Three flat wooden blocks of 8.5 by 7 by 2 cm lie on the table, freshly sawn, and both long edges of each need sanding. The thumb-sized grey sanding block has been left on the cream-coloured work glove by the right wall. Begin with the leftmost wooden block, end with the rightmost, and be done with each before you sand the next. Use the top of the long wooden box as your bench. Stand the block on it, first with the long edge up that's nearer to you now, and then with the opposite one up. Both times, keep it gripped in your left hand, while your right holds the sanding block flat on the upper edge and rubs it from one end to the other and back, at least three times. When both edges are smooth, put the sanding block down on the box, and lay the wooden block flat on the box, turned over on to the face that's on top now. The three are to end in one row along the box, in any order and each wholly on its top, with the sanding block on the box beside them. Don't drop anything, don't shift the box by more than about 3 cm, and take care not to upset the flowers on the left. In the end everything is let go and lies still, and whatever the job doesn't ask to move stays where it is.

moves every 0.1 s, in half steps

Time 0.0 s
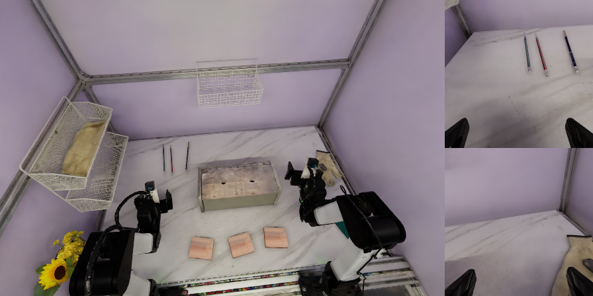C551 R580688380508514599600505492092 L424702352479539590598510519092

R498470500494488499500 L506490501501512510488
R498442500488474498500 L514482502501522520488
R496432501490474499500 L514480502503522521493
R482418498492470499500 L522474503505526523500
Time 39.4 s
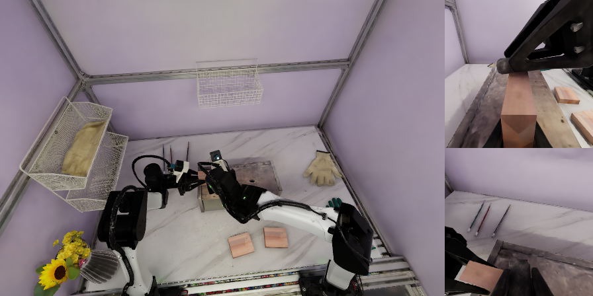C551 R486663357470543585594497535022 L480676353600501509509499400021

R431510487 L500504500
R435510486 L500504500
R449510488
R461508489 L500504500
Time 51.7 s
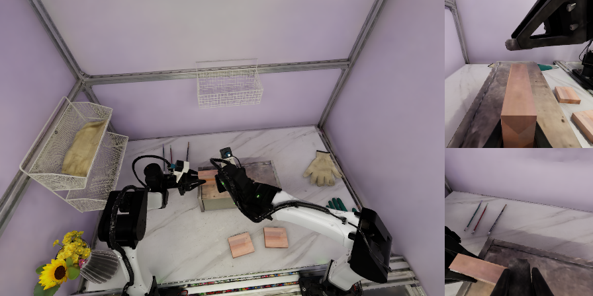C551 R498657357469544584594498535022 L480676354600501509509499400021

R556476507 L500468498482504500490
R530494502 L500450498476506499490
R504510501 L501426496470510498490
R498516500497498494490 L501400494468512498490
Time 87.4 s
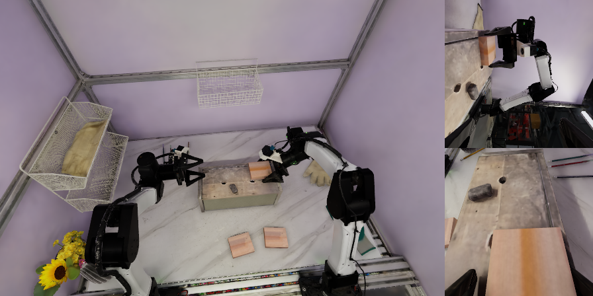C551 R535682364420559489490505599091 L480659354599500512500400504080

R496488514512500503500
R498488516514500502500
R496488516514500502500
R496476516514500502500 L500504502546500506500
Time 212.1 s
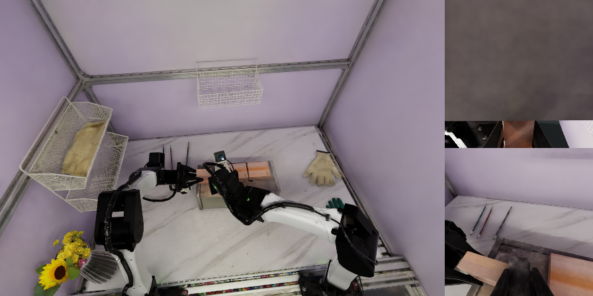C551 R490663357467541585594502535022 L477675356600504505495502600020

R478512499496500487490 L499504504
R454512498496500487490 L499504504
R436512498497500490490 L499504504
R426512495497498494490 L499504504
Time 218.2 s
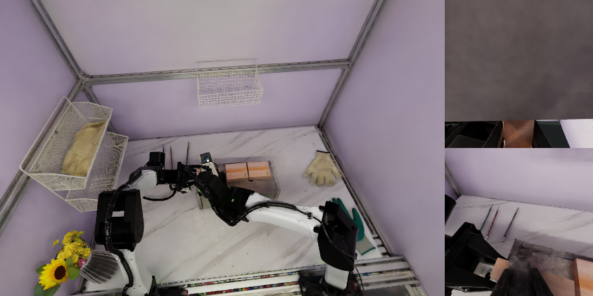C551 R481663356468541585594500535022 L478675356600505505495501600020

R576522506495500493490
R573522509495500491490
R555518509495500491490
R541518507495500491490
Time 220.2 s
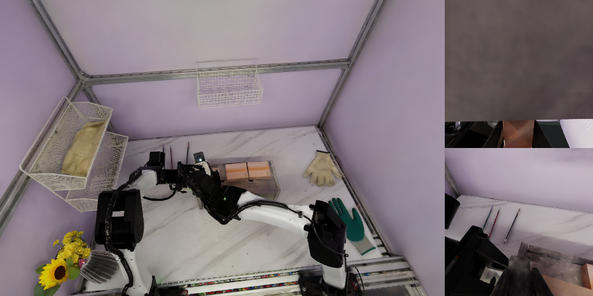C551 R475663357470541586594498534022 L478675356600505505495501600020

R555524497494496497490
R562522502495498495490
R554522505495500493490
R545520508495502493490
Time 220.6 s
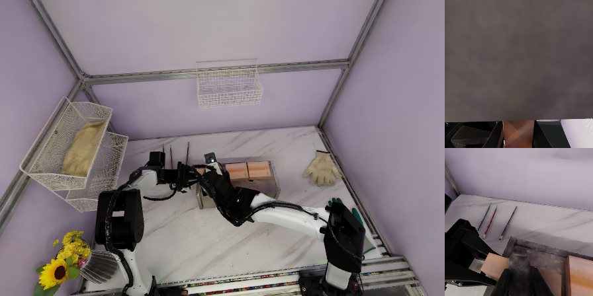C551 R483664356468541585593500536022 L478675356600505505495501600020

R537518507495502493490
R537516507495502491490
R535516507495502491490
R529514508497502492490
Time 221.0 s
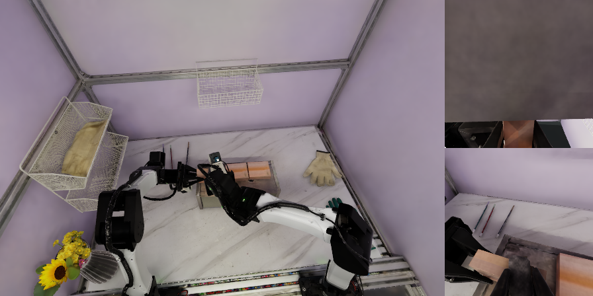C551 R487664357468542585593500536022 L478675356600505505495501600020

R530508506497502494490
R530500506497502494490
R526500505497502494490
R517500506497502496490
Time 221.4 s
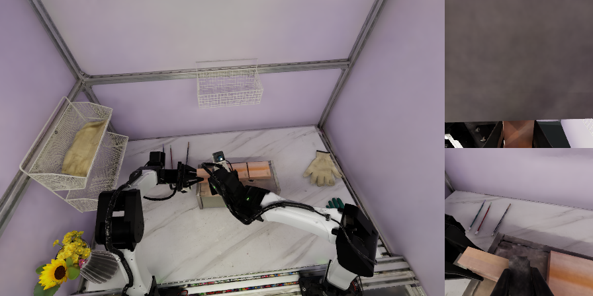C551 R490664357469544584593498536022 L478675356600505505495501600020

R508500503
R506498503
R506498503
R506498503
R506500503
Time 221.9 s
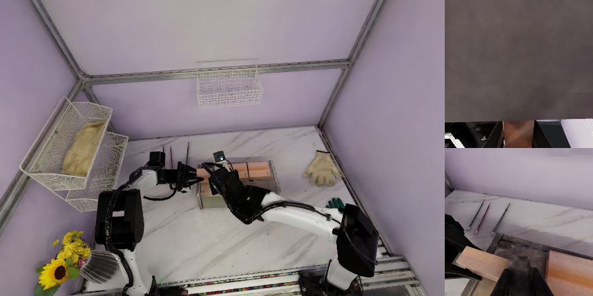C551 R490664357469544584593498536022 L478675356600505505495501600020

R504500502
hold
hold
hold
hold
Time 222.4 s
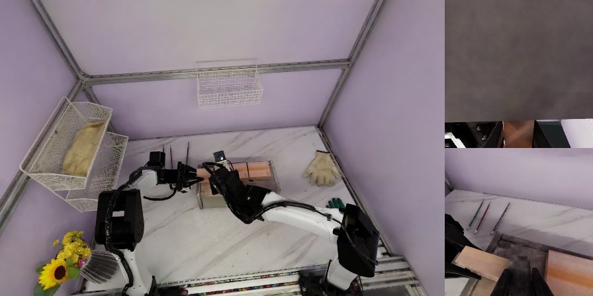C551 R491664357469544584593498536022 L478675356600505505495501600020

hold
hold
hold
R506490499
R510482497
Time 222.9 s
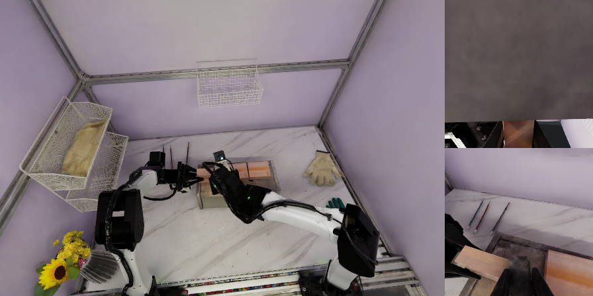C551 R491664357469545584593497536022 L478675356600505505495501600020

R526474487
R537468476502504500490
R545484459504506502490 L498488500
R547504447505508507490 L498470500
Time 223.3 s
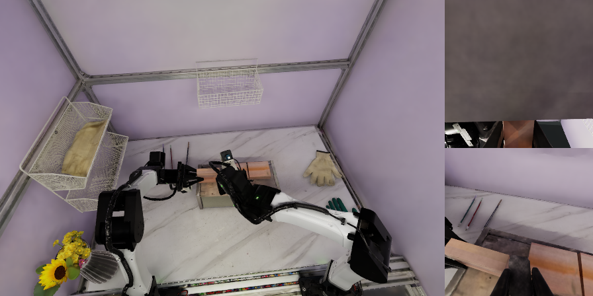C551 R500662355474547584595494532022 L478675356600505505495501600020

R530512457505506509490 L498470500
R515528464505504511490 L498472500
R506534472506504513490 L496472498
R501526478508502515490 L496472498
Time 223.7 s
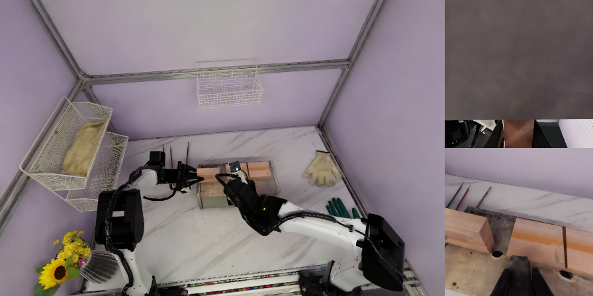C551 R507671349480550584595490529022 L478675357600506505494503600020

R487520488510500519490 L496472498
R476508497511500524490 L496474498
R474508501511498524490 L496474498
R472504500509498521490 L496474498505500495490
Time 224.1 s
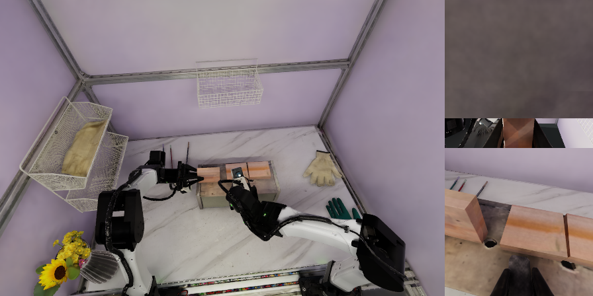C551 R509677348480549585596491528022 L478675357600507505494505600020

R472508500510498517490 L498476498505502495490
R469510502508498517490 L499476496505502495490
R471518502506498515490 L501478494505502495490
R474520501506498513490 L501478496505502495490
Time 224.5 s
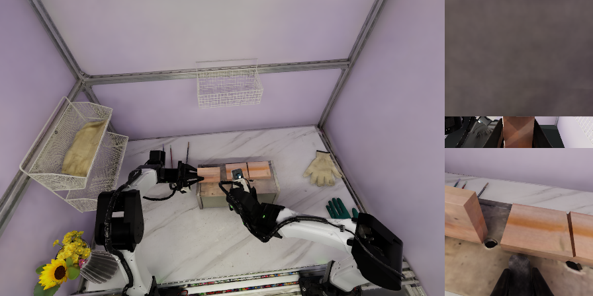C551 R508679349480548586596492527022 L478675357599508506494505600020

R474518499506496513490 L501480496505502495490
R474516499506496513490 L501482494503504492490
R474516501506496513490 L501484494503504490490
R472512500504496513490 L501484492503504490490
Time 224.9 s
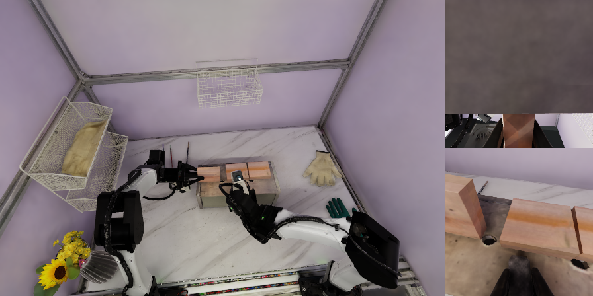C551 R508681349479547586596493527022 L478675357599509507493504600020

R474508499505496511490 L501484494503504492490
R476504499505496511490 L501486492501504492490
R476504497505496511490 L501486494501504492490
R476504497505496511490 L501490496501502494490
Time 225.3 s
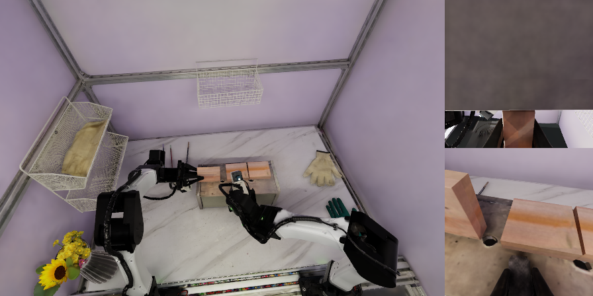C551 R507682349479546586596494527022 L478673357600507506494503600020

R478504497503496510490 L500492498
R480504497503496508490 L500494498
R484504498501496506490
R486504496501496504490
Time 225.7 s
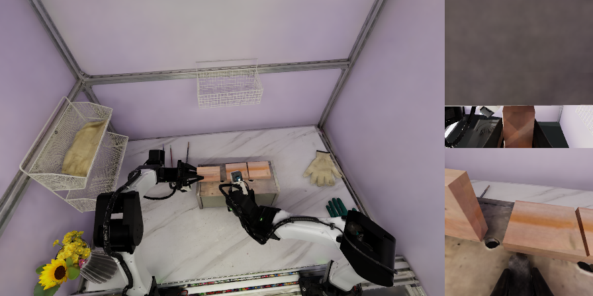C551 R506682350478544587596496526022 L478673356600506505494502600020

R488502497
R491502495
R493502495
R495502495
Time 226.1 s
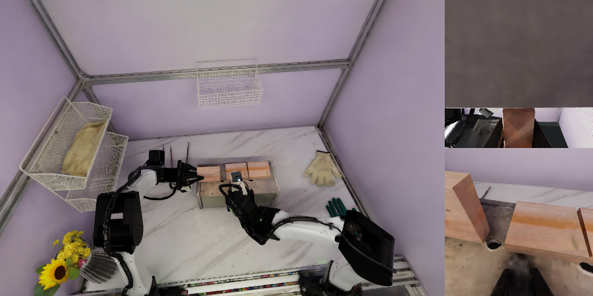C551 R506682350478543587596496527022 L478673356600506505494503600021

R495502495
R497502496
R497502496
R497502496
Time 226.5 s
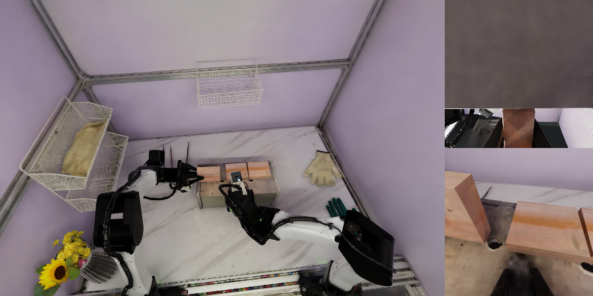C551 R506682350477543587596497527022 L478673356600506505494503600021

R498502498
hold
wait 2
R500502500498500500540
R500502500498500500540
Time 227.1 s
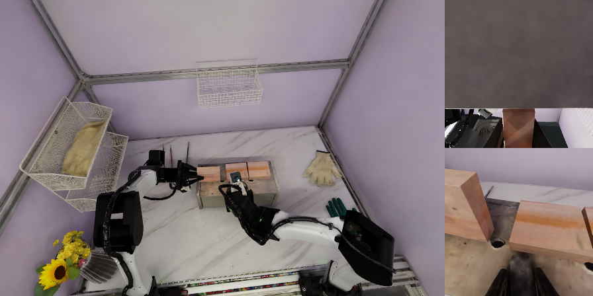C551 R504682349475544586596498529044 L478673356600506505494503600021

R502502500498502500540
R509498505500504498533
R509498505500504498527
R509498505500504498513
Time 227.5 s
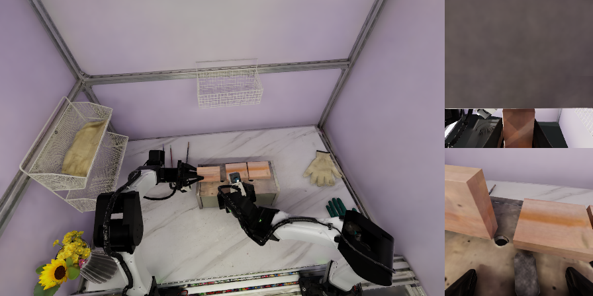C551 R504682349474544586596498529091 L478673356600506505494503600021

R507498505
R506498503
R506498503
R506488497
R507478491
R510456481
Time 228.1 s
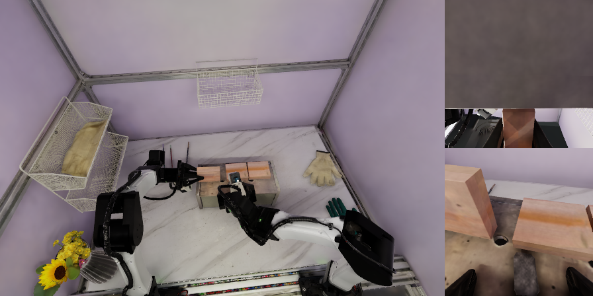C551 R505682348475545586596497529091 L478673356600506505494503600021

R515436474
R514410468502494502500
R510386471503488506500
R506400483505488511500
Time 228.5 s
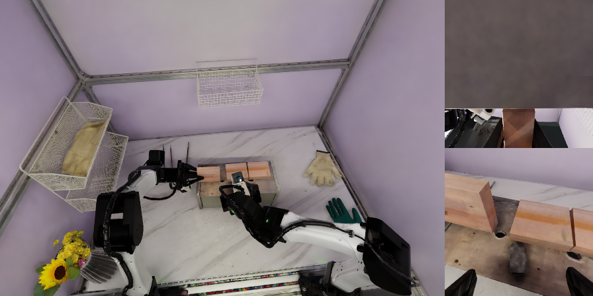C551 R507674344475548584595495532091 L478673356600506505494503600021

R497416492501474508500 L500490500504502499490
R494438501498462504500 L500482500508502499490
R491442507496450501500 L500464500516502498490
R487432510498444504500 L500444502527502495490
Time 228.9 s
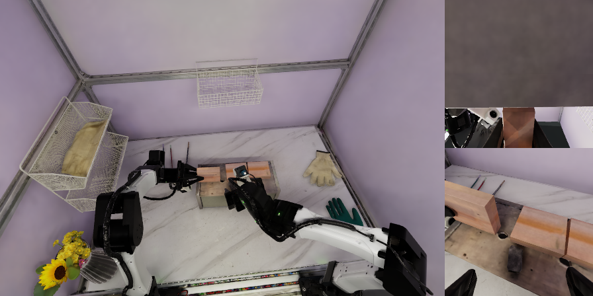C551 R510669345464553577589495545091 L478672356600506505495501600021

R477426505499438506500 L499424504537502495490
R471426502499434506500 L499414506543502493490
R472428498499432504500 L499432506579504496490
R472428496499430504500 L499456506613506498490
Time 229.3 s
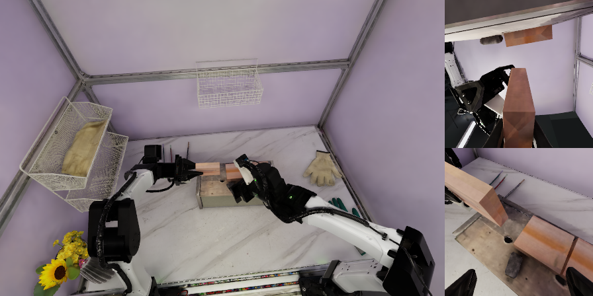C551 R510663348447557563576498565091 L478662356600505506495476597020

R472434494502430502500 L499478504641508500490
R472444494500430500500 L499490504657508504490
R475458493498430498500 L499488506667508505490
R479458491498430498500 L499484504675508506490
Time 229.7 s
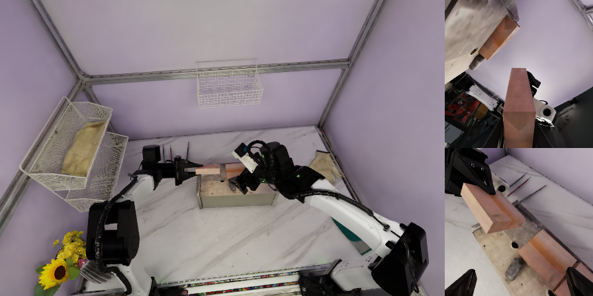C551 R509657350434560544555499584091 L478663356600504507499421562020

R481456490500430498500 L506480501637508503490
R483454488500430498500 L513480496595508502490
R484458486502430498500 L526482489562508502490
R486464486501432496500 L534484484548508500490
